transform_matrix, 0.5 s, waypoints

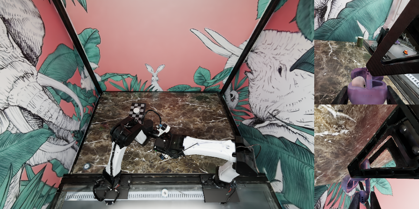R 197 -63 153, 64 -21 -74, 63 70 35, 13. L 210 -48 110, -38 -93 -1, -91 36 21, 49. Camera -121 62 880, 63 -1 -77, -1 -100 1
right matrix: -0.440 0.629 0.641 0.197 0.688 0.695 -0.209 -0.063 -0.577 0.348 -0.739 0.153; gripper: 0.013
left matrix: 0.187 -0.908 -0.375 0.210 -0.090 0.364 -0.927 -0.048 0.978 0.207 -0.014 0.110; gripper: 0.049

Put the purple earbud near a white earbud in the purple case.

right matrix: -0.440 0.629 0.641 0.197 0.688 0.695 -0.209 -0.062 -0.577 0.349 -0.738 0.151; gripper: 0.009
left matrix: 0.175 -0.911 -0.374 0.211 -0.076 0.366 -0.928 -0.048 0.982 0.191 -0.005 0.112; gripper: 0.007
